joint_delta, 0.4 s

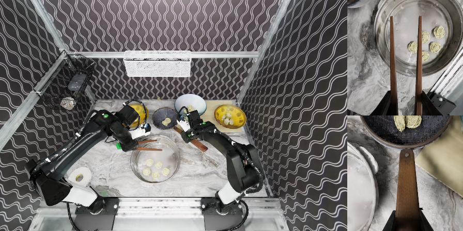R joints 23 92 63 -33 -8 -13, 349 -134 115, 38 31 -87, 61 -79 -2, 27. L joints -36 85 88 -81 4 24, 227 125 228, 12 -17 -98, -87 -49 -2, 40. Camera -124 -68 892, 63 0 -78, 0 -100 0

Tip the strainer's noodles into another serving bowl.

R504476572439506499473 L493487487485508502498
